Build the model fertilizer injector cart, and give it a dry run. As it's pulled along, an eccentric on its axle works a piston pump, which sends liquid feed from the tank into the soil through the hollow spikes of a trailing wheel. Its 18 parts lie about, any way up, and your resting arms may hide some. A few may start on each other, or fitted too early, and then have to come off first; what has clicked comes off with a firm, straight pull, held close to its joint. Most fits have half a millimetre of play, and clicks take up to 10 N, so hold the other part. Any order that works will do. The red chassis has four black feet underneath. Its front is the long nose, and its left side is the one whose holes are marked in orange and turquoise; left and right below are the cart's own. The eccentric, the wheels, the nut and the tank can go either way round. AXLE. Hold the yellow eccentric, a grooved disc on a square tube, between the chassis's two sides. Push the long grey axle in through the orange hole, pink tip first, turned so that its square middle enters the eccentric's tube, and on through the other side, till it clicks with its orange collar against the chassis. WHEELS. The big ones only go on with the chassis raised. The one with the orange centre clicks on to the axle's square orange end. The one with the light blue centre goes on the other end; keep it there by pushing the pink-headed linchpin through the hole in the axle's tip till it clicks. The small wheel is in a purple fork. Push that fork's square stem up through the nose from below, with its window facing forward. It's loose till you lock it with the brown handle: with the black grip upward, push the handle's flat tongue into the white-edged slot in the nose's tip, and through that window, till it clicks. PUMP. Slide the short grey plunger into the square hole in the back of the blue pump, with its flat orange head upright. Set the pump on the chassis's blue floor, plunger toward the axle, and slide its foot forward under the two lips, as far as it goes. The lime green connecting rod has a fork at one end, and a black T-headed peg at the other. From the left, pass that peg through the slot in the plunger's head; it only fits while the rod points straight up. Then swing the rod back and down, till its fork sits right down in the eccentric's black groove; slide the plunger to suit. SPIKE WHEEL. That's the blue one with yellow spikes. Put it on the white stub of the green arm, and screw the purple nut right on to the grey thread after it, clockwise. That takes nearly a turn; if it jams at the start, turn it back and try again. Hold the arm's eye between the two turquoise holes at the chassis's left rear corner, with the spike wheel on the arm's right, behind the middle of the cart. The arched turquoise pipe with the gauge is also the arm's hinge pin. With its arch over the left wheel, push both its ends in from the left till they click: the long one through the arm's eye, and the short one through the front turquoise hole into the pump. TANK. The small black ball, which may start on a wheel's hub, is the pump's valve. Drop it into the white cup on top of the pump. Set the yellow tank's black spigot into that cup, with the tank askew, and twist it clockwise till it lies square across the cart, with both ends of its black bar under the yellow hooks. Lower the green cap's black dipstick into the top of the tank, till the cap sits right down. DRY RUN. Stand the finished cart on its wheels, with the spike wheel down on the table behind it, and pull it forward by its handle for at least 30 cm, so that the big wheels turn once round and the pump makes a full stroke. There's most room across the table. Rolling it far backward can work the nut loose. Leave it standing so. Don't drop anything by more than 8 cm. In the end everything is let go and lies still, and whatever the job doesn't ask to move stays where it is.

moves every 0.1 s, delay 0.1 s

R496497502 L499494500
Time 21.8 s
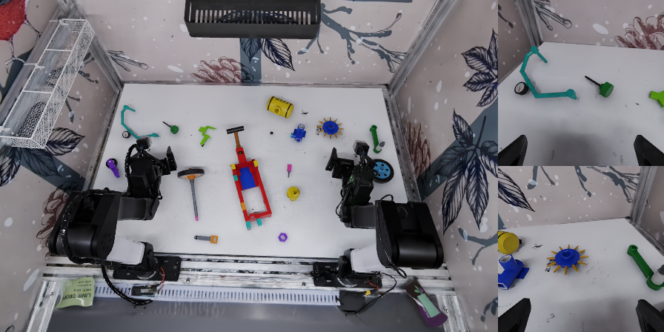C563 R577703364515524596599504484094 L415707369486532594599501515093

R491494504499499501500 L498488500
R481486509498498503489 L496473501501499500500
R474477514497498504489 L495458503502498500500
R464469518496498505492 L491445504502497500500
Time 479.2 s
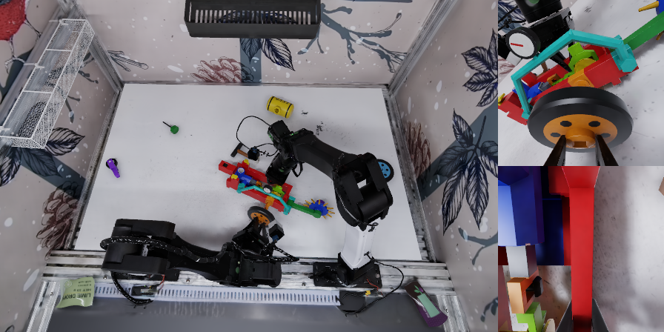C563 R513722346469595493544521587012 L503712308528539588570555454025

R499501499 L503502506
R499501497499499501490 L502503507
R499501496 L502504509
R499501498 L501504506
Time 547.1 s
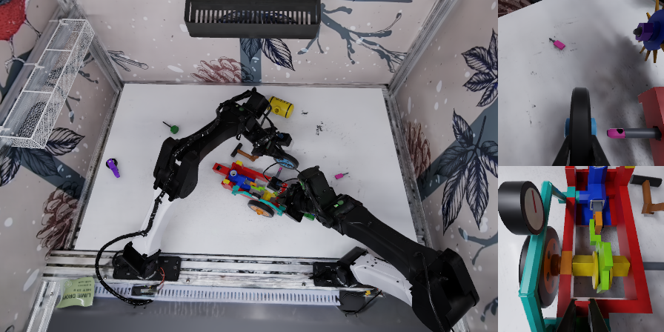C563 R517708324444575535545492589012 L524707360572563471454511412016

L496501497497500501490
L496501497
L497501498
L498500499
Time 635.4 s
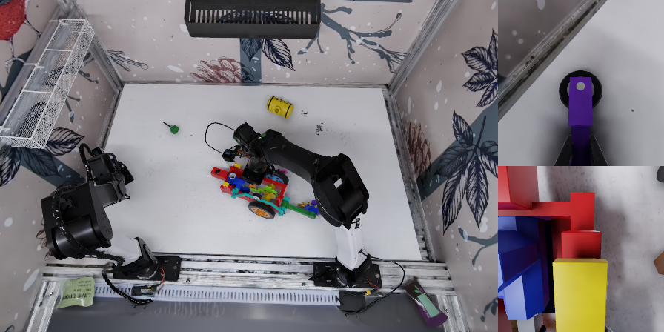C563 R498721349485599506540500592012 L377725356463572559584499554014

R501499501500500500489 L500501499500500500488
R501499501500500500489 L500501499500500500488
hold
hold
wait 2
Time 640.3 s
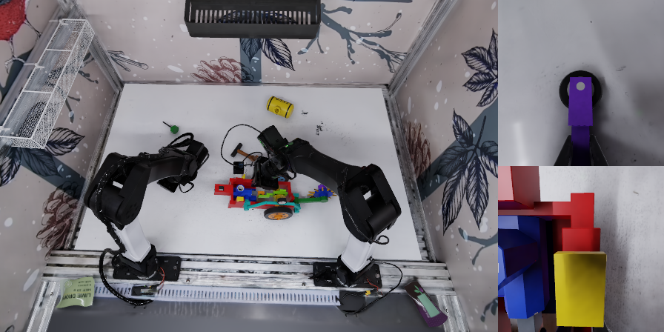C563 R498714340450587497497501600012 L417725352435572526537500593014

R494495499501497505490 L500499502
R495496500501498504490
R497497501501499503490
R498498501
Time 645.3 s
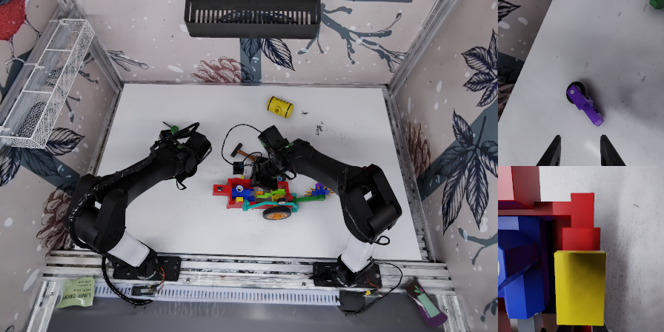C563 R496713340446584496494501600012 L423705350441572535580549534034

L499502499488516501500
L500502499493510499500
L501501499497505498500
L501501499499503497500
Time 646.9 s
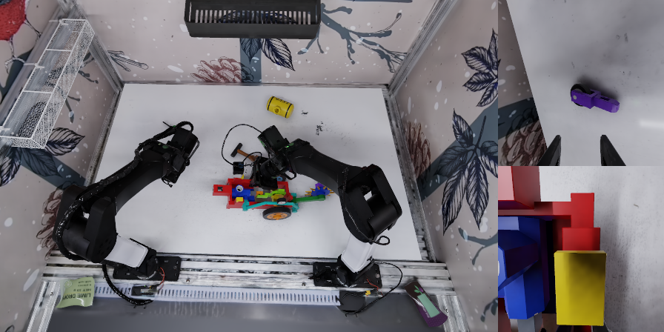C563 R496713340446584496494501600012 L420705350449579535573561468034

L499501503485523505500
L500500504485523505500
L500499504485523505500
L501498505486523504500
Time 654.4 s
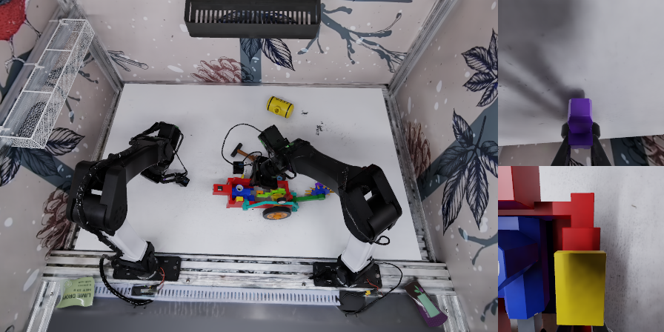C563 R496713340446584497494500600012 L410720354453587515464497407018

L509475498515487495490
L513477497519483494490
L514481497521480493490
L514487493521479492490
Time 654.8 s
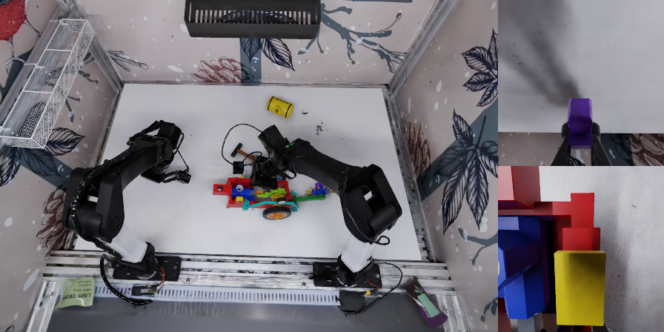C563 R496713340446584497494500600012 L413715352454587519477510403018

L512490490521477492490
L512490490521477492490
L513489493522476492490
L512488494523476493490
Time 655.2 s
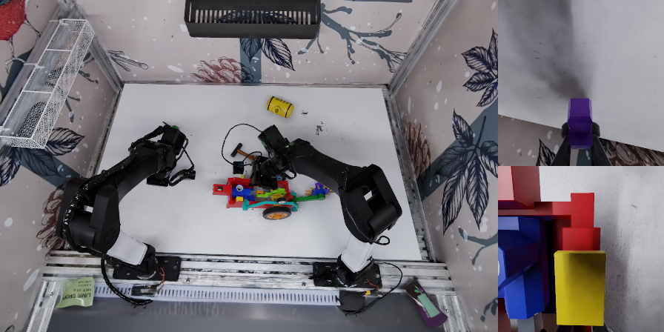C563 R496713340446584497494500600012 L416714348455587523499525403018

L511488493523476493490
L510488493523476493490
L510487493523476493490
L510487493523475493490
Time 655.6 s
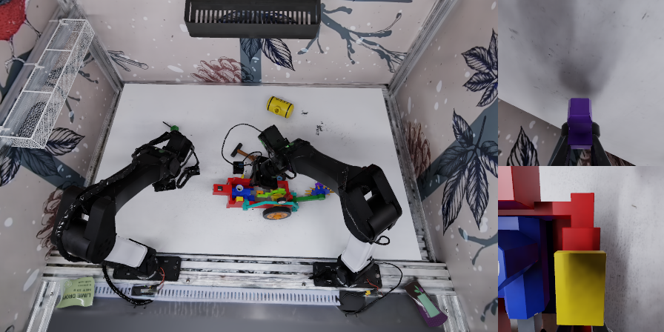C563 R496713340446584497494500600012 L420712344455585528521540411018

L511488491523475492490
L511488490523475492490
L512488488522476491490
L513487488522476490490
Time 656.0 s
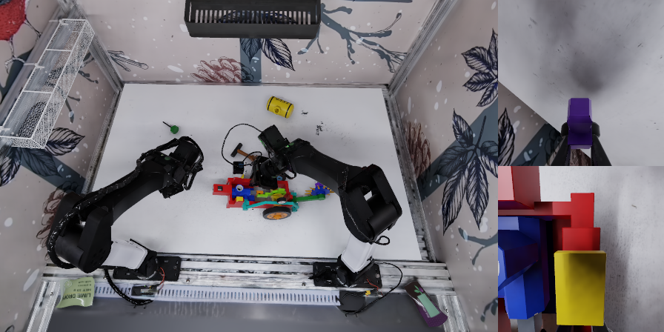C563 R496713340446584497494500600012 L425710340455583532542551425018

L515487487522476489490
L516487485522476488490
L518487482521477487490
L519487480521478485490
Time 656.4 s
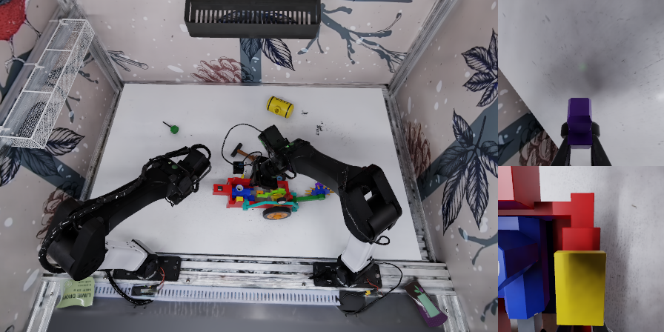C563 R496713340446584497494500600012 L431708334458583536560556443018

L522487477520479483490
L525487475519481482490
L527488473517484481490
L528488472515486480490
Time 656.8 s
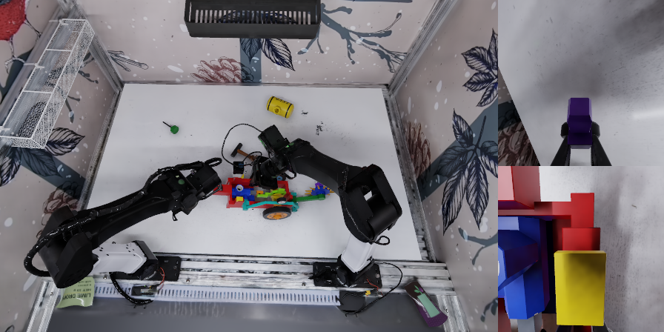C563 R496713340446584497494500600012 L440705326465583544575552460018

L529489471513488478490
L530489471511490477490
L520492481508492482490
L521492482507492482490
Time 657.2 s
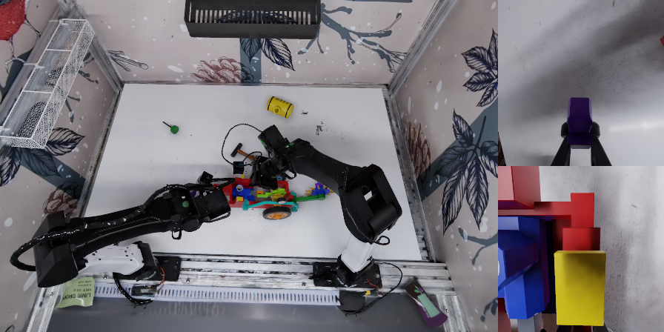C563 R496713340446584497494500600012 L450702316478584550585541468018

L525491480508493481490
L533495481514494481490
L536498486519493480490
L530505502524489484490
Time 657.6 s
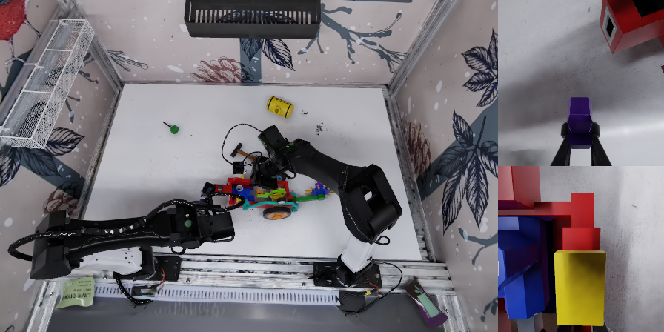C563 R496713340446584497494500600012 L458702308488583555591532472018

L525512514528487487490
L519517523530487491490
L518516527532488492490
L518513528531490492490
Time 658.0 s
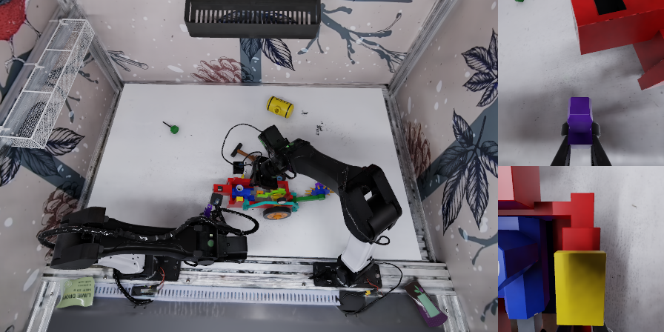C563 R496713340446584497494500600012 L463710311483569571593534490018

L517510527530492492490
L513502520523495491490
L509498519517497492490
L507495520514499492490
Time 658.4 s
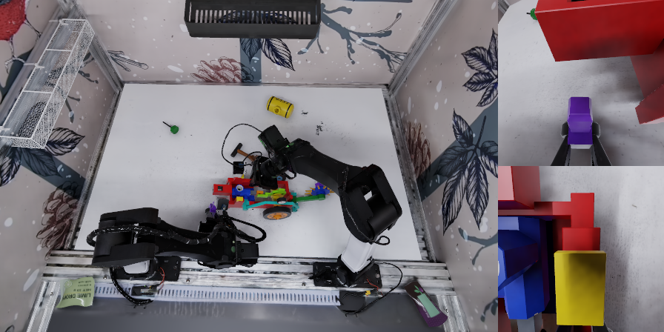C563 R496713340446584497494500600012 L466716316479554581595532503018

L505496516511500495490
L502498517508500497490
L501498516506501499490
L500497516505501499490
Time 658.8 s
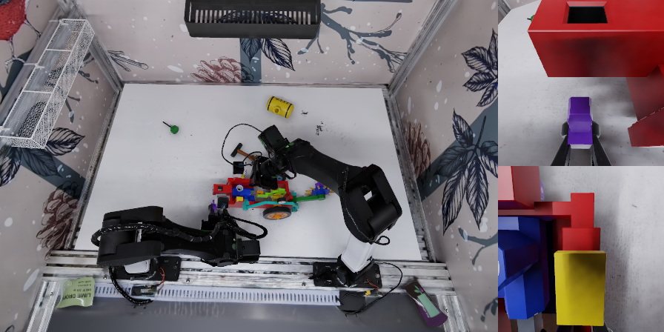C563 R496713340446584497494500600012 L467716319480551584596527506018

L500496512505502500490
L501495511505502500490
L501495512505502500490
L500495514505502500490
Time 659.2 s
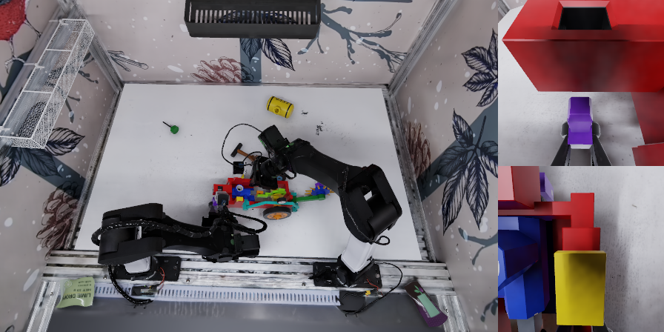C563 R496713340446584497494500600012 L467717322480551584596527506018

L499496514504502500490
L500494511504502500490
L502492509505502499490
L502491506505502498490
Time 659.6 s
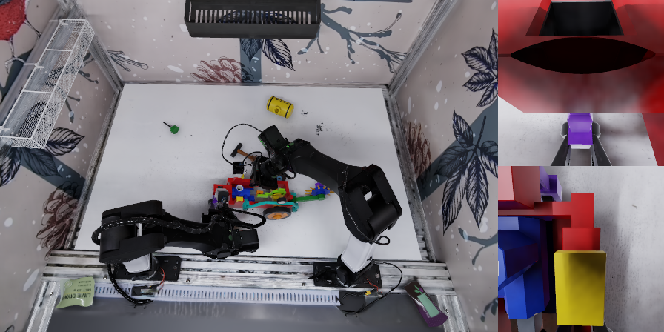C563 R496713340446584497494500600012 L467719324480551584596529506018

L501491506505501498490
L500491505505501499490
L500490505505501498490
L500491505504501498490
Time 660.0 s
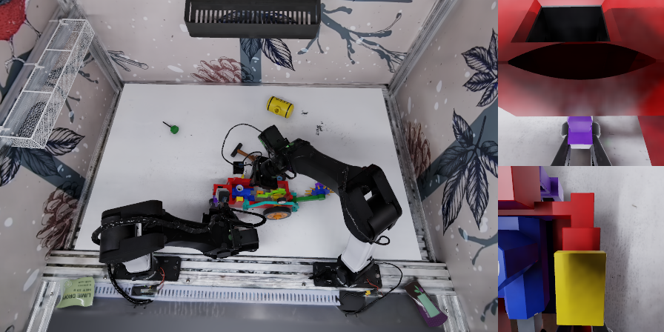C563 R496713340446584497494500600012 L467718325481550585596528505018

L500493503503500498490
L501496502
hold
hold
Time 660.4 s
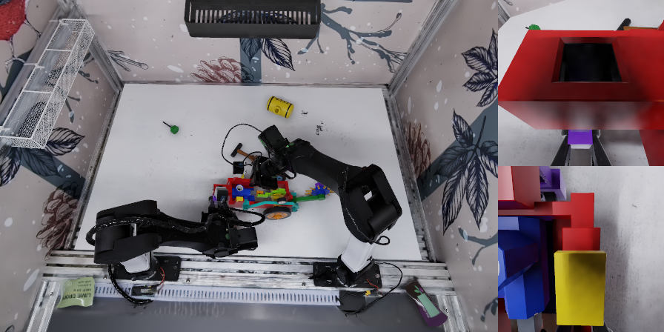C563 R496713340446584497494500600012 L467716326482548586596527506018

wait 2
L501500499500500501490
L502499499499500502490
L502498498499500503490
L503497498499499504490
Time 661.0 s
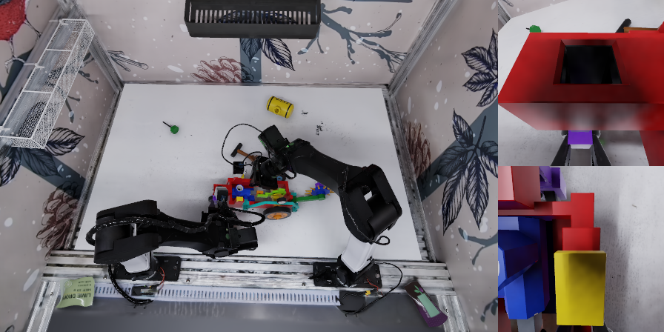C563 R496713340446584497494500600012 L467715326481547586596527506018

L502499498499499503490
hold
L499502499
L500502499
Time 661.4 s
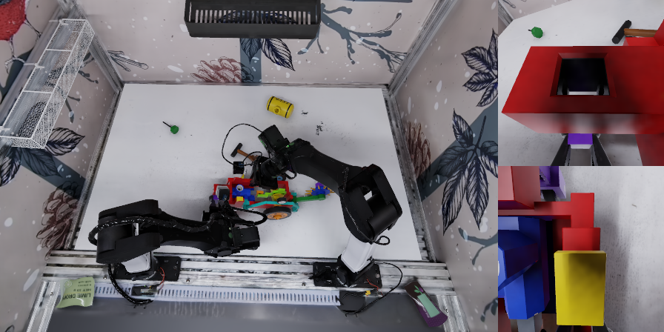C563 R496713340446584497494500600012 L468715326480547586596529507018

L500502499
L501502499
hold
hold
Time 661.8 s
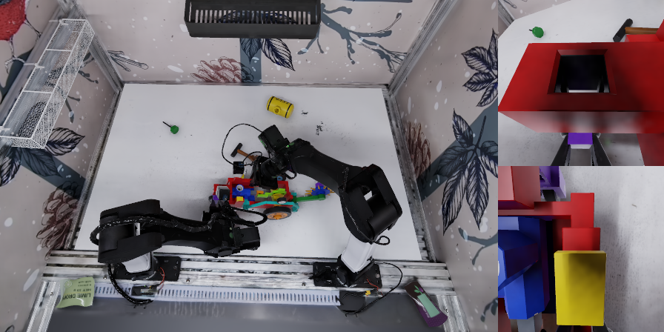C563 R496713340446584497494500600012 L467715326479547586595530507018

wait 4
L502500500
L502500501
L502501501
hold
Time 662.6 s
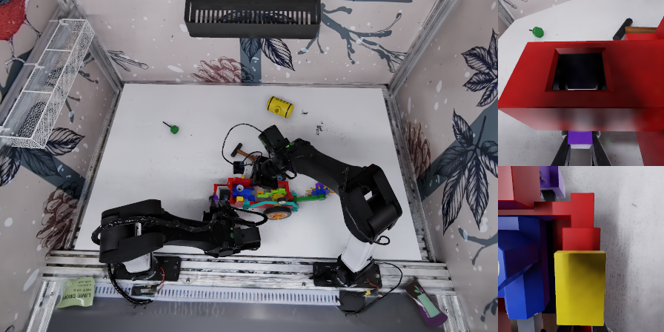C563 R497713340446584497494500600012 L468715325479547586595530507018

L502500501
L502499501
L502498501
L502497501
L502496501
L502495501
L503494501
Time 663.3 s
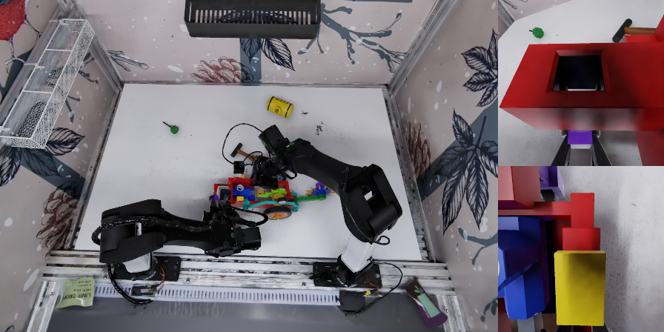C563 R497713340446584497494500600012 L468715326478547585595531507018

L503493501
L503491501
L504491501
L504492501501500498490
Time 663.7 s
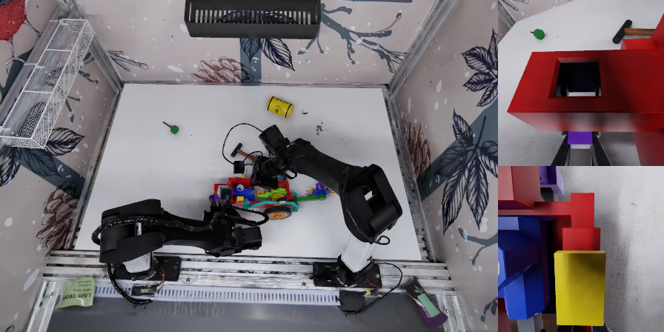C563 R497713340446584497494500600012 L468714326478547585594532507018

L504493501501500497490
L503494501501500497490
L503495501501500497490
L503495501501500497490
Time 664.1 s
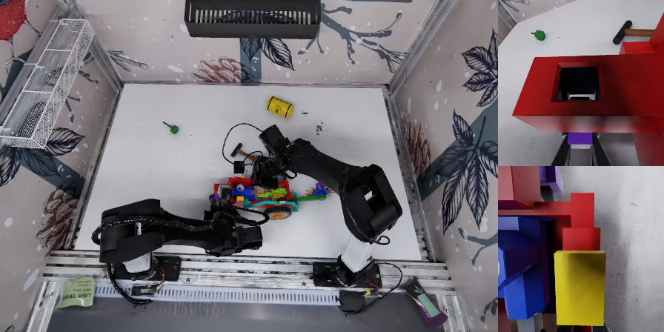C563 R497713340446584497494500600012 L468713326477547585594533507018

L503495501501500497490
L503496501501500497490
L503496501501500497490
L503497501501500497490
L502497501
L502498501
L502498501
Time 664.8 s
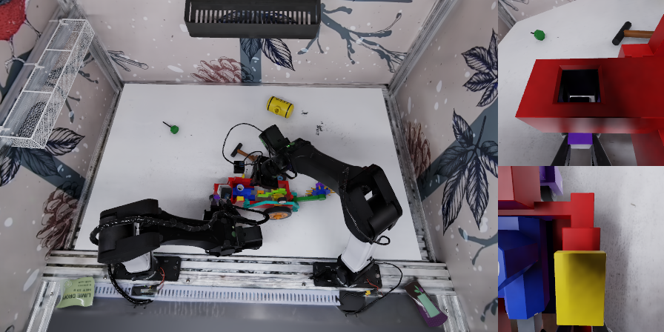C563 R497713340446584497494500600012 L468713325478548585595531507018

L502498501
L501498501
L501498501
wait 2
L501498501501501499490
L502498501501501498490
L502498501502502497490
L502499500502502497490
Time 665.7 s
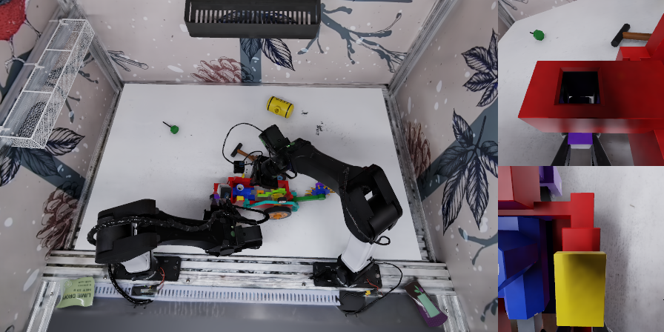C563 R497713340446584497494500600012 L469712326479548585596529507018

L502497501502502497490
L501498500
L500499499500502502490
L501497499500502502490
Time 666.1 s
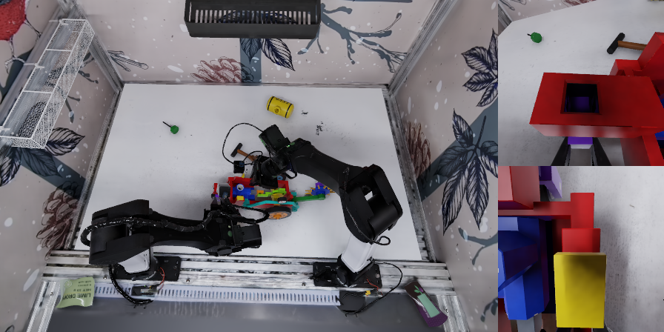C563 R497713340446584497494500600012 L470710326482547586597524507018

L501495499500502502490
L502493499
R501502500 L502491500
R502502500 L503490500
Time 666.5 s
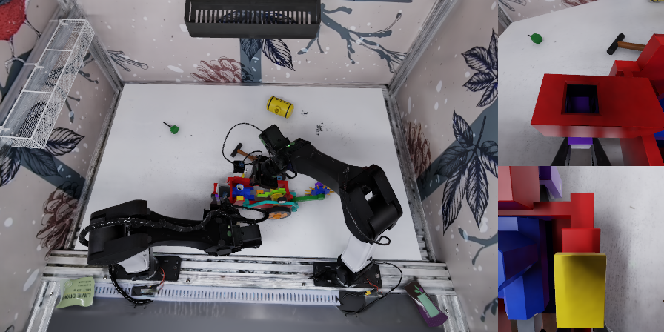C563 R496713340445583497494500600012 L470709326482547586597525506018

R502502500 L504489500
R502503500 L505488501
R503503501 L505489501
R503503501 L505490501
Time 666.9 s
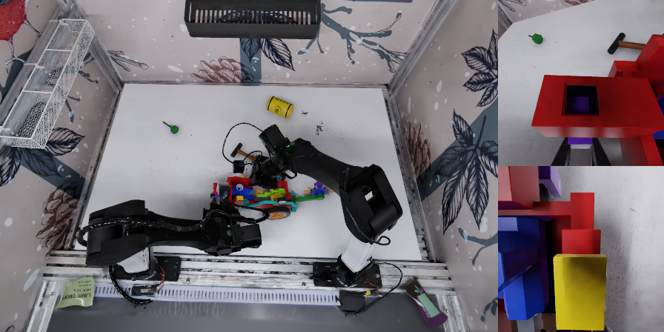C563 R496712340444583496494501600012 L470708325482548586596526506018

R503503501 L505492501501501500490
R503503501 L504494500
R503503501 L504494500
R503503501 L504494501
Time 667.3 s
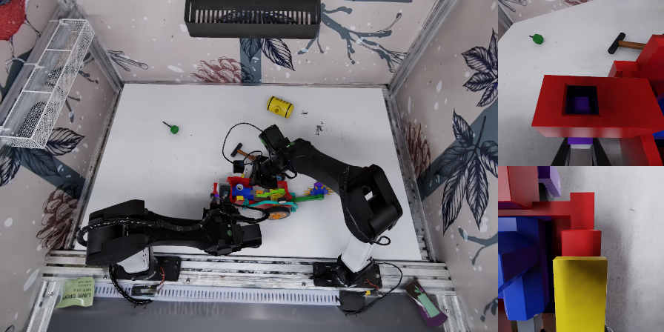C563 R496712340444583496494500600012 L470708325482548586596527506018

R503503501 L504494501
R502503501 L504494500
R502502501 L504494500
R502502501 L504494501
R501502501 L504494501
R501502501 L504495501
R501502501 L504495501
R501502501 L504496501
